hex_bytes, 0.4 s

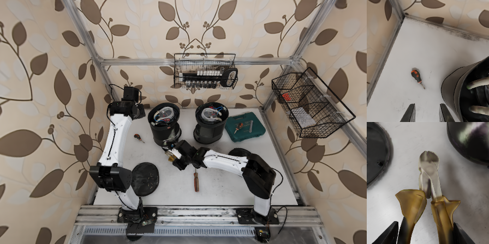R -46 829 366, -48 82 30, 57 3 82, 60. L -264 606 532, -20 78 59, 95 2 30, 27. Camera 909, -1 79 61, 100 2 0

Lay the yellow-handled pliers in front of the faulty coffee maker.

967800AE39117FD65A7858256A58068418057BAB87
